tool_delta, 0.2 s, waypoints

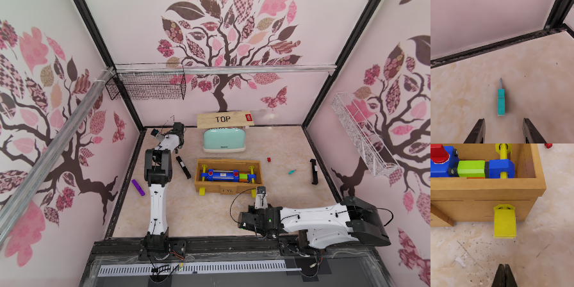R 185 803 297, 3 67 74, 100 0 -4, 2. L -345 821 659, -77 57 27, 33 -1 95, 35. Camera 888, -1 77 64, 100 1 0

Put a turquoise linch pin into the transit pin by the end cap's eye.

R500500500500500500499 L491499517501500501501
